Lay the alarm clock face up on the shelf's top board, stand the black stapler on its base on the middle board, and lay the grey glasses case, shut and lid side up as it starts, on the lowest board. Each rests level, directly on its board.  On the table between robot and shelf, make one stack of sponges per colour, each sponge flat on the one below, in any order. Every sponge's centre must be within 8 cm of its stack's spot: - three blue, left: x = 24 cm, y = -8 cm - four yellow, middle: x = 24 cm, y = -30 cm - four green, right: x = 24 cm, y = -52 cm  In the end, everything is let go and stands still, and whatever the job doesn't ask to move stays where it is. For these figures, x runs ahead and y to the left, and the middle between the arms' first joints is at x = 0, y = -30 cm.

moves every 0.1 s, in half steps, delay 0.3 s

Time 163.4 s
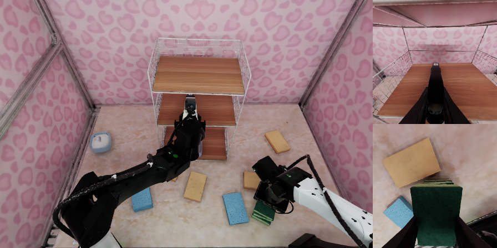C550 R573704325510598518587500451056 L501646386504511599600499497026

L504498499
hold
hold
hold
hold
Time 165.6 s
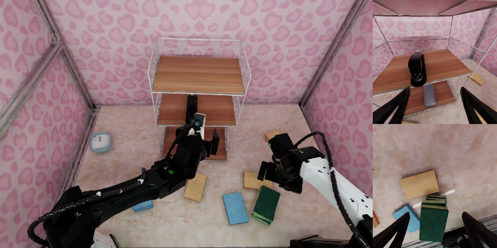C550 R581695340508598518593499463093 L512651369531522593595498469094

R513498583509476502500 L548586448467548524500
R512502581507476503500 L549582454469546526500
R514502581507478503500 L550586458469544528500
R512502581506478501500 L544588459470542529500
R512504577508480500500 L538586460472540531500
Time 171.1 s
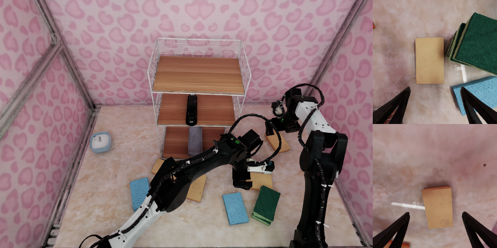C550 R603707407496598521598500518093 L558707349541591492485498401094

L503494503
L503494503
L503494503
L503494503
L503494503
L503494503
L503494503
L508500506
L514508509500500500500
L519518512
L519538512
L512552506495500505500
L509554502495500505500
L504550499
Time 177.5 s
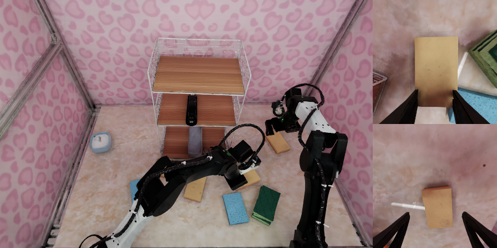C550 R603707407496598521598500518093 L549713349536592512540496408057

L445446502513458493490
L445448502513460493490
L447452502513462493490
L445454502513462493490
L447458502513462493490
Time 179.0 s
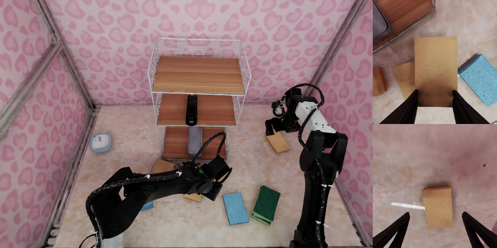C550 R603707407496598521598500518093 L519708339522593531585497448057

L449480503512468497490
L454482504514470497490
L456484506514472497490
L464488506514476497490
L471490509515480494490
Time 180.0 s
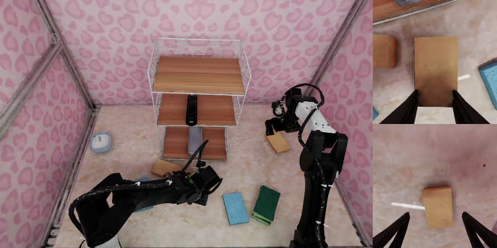C550 R603707407496598521598500518093 L507712335513593536596497473057

L482494510511494504490
L479496509509494504490
L479498507509496504490
L479498507509496504490
L481496508509496504490
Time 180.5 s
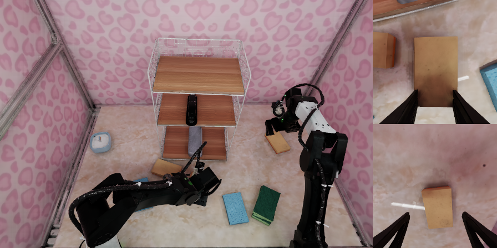C550 R603707407496598521598500518093 L507713336514592537596496474057

L484492510509496504490
L484492510509496504490
L484492510509496504490
L484492510509496504490
L485492507509496504490
L489490507507498503490
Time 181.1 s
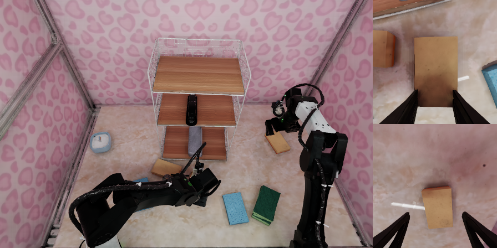C550 R603707407496598521598500518093 L506714335513592537597496474057

L495488503
L498490502
L500494500
hold
hold
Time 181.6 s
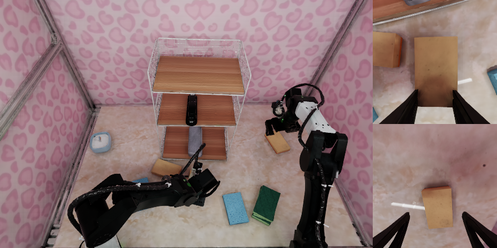C550 R603707407496598521598500518093 L504713337511591541597499476057

hold
L500498498498500500538
L500496498498500500538
L494484493495498503531
L487472487491496506500
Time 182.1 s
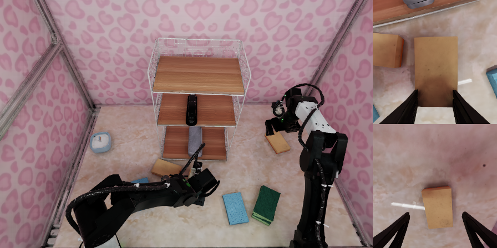C550 R603707407496598521598500518093 L504713337511590541597499476060

L498460484487492507500
L515454484485488506500
L536460486482484504500
L542478484479482505500
L539502483474482510500
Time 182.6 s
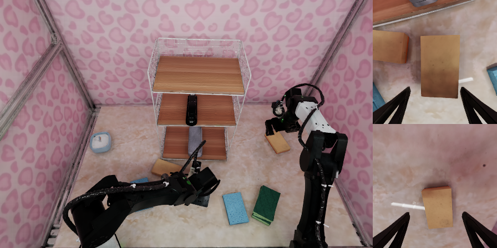C550 R603707407496598521598500518093 L503709336507592539598502478093

L534516480472482511500
L534516478474482510500
L536514479475484508500
L536514479475484508500
L535516482475484508500
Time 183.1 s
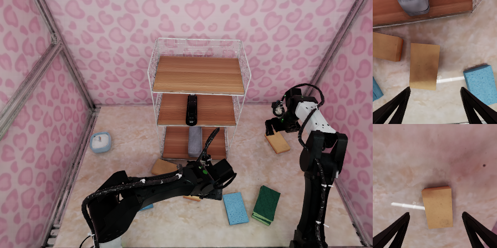C550 R603707407496598521598500518093 L513702336505594532599499487093

L533518482477484507500
L532520480477484507500
L532522480477484507500
L532524480477484505500
L530526481477486507500
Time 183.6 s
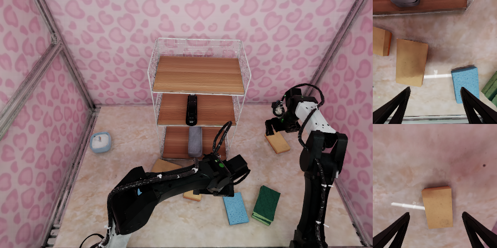C550 R603707407496598521598500518093 L523701335502597524600499496093

L526528480477486507500
L529528481477486507500
L526530480477486507500
L524530480477488507500
L522530479477488507500
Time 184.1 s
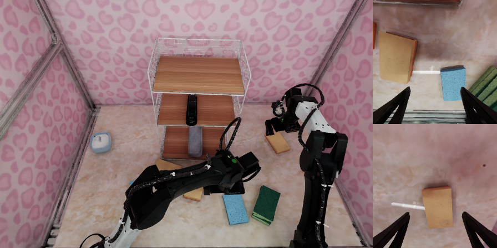C550 R603707407496598521598500518093 L531701334502599517600497504093

L520530479477488507500
L522530479479488507500
L510530479481492508500
L508530480483492508500
L506530482483494508500
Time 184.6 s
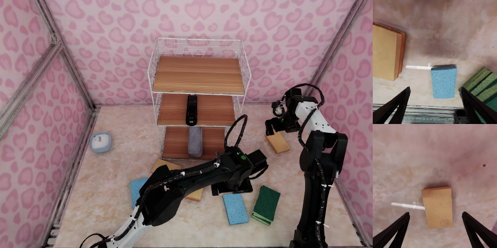C550 R603707407496598521598500518093 L538702334503600509599496511093

L513530487485494507500
L507530486487496507500
L505530487487496507500
L503530487489496507500
L510530491489496505500
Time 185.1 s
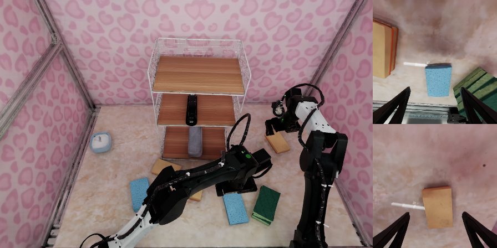C550 R603707407496598521598500518093 L542703334504600505599496515093

L508530492489498507500
L504530491489498507500
L495530489490498509500
L493528487490498509500
L493528487492498508500
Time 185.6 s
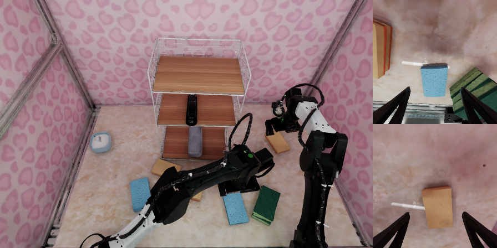C550 R603707407496598521598500518093 L544703334505600505599494516093

L493528487492500508500
L493526489491500506500
L496518493493500506500
L499506496
hold
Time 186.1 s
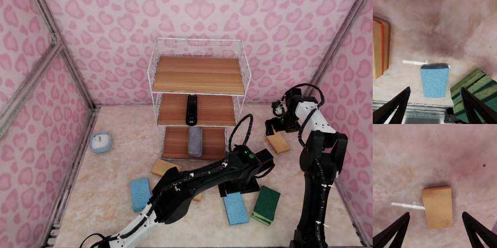C550 R603707407496598521598500518093 L544705333503600502599497517093

L500494500
L498496500
L500496502
L500496502
L500496502
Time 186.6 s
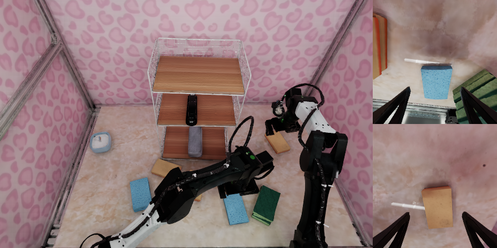C550 R603707407496598521598500518093 L544708332501600499599500517093

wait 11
R503506495502494500500 L503506503502500498494
R508510492504486499500 L507514505503500495494
R512518489506482499500 L509524504503502495500
R514512489506482499500 L509526504503502495500
R509500494510484500500 L510520506505502495500
R504488499512486499500 L510520506503502495500
R498488500513490501500 L505520503
R497488503511492502500 L505520503
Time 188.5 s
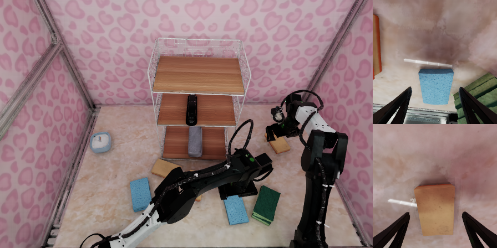C550 R606714404496598518597500524093 L544712332501600500599499517088

R497482505511494502500 L502518502
R497482505511496504500 L502514502
R497486503509496504500 L502514502
R494488499507496505500 L498516500
R494486499505496503500 L498512500
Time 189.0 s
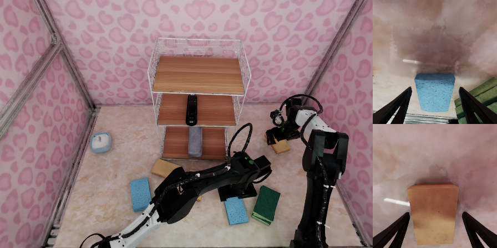C550 R607718403496598519596499527093 L545715333502600500599498516088

R491490496505496503500 L498510500500502500500
R490494492503498503500 L496510499
R492494492 L498506500
R492494492 L498504498
R490494492
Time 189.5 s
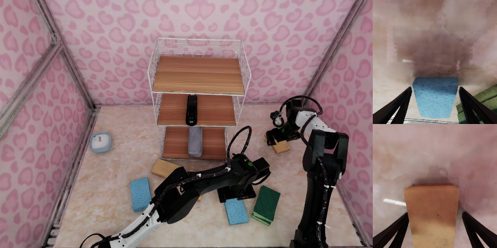C550 R607720403496598520596498528093 L544718332502600500599498516088

R492494492
R492494492
R492494492
R492494494
R495494495 L500496502
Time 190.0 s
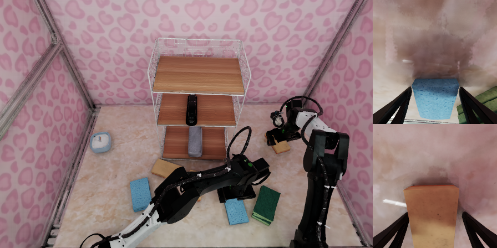C550 R607720403496598521596498528093 L544719332502600500599498516088

R495494497 L502494502
R495494497 L502492502
R495494497 L500494500
R498492498 L500494500
R500492500
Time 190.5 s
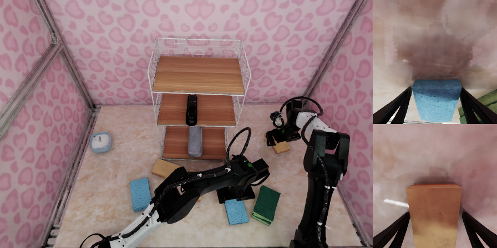C550 R606720403495598521596499528093 L544720332501600500599499516088

R500494502
R501492504
R501494506
R501494506
R501496504
